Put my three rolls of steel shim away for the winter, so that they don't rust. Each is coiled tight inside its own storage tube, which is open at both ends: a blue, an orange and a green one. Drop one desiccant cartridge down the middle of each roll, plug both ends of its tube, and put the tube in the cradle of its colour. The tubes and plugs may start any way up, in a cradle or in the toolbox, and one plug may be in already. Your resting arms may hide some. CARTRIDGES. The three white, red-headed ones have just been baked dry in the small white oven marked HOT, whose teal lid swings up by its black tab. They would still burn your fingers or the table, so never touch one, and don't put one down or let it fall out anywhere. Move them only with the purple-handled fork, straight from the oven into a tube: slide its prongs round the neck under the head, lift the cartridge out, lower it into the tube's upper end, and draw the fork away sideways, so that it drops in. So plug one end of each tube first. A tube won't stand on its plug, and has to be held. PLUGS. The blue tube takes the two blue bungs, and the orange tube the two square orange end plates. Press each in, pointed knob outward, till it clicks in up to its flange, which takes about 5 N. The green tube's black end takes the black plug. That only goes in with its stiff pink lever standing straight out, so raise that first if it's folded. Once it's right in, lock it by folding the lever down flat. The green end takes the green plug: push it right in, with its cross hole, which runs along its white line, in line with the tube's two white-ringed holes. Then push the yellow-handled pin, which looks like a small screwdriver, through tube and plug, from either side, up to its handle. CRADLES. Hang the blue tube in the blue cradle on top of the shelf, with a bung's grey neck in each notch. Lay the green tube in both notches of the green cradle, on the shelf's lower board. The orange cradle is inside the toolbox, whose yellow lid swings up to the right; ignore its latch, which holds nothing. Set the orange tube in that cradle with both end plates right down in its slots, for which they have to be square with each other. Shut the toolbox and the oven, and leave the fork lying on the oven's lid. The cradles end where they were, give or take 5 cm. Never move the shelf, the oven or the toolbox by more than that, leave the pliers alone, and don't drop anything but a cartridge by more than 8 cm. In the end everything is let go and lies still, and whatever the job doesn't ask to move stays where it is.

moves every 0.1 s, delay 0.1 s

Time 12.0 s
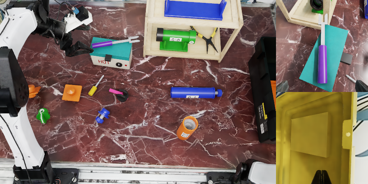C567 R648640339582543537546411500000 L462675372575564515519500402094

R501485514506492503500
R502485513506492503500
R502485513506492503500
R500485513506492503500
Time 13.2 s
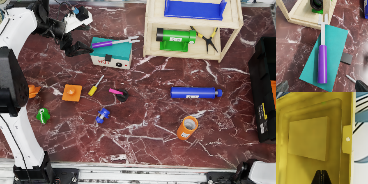C567 R651640341579546541550413501000 L462675372575564515519500402094

R497491506504497500500
R498494503503498500500
R499495501
R499496500
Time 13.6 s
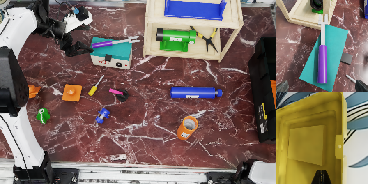C567 R650638343577545545551414500000 L462675372575564515519500402094

R500497499
R500499498
hold
R500502498
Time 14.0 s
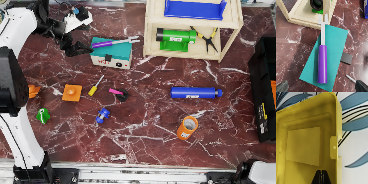C567 R650636343577544547550413498000 L462675372575564515519500402094

R500502499
R500503499
R500503499
R500503499
R500503499
R500503499
R500503499
R500503499
R500503499
R487497493 L508506502500500499460
R474492488 L516513504500501499460
R466487482 L523519505499502498460
